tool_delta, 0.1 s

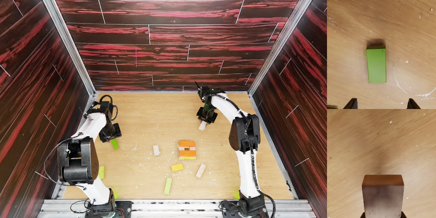R 243 815 544, 0 100 0, 87 0 -50, 29. L -267 796 430, -2 100 8, 92 -1 39, 49. Camera 881, 0 78 62, 100 0 0

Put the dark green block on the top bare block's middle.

R500500500500500500489 L497494507502500496501
